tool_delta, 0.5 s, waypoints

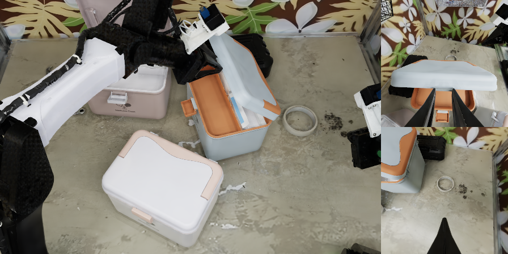R 337 620 373, -21 72 66, 96 1 29, 0. L 50 540 501, 79 55 25, 31 -1 -95, 30. Camera 789, 0 84 54, 100 0 0

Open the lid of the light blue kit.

L507501501499504501496
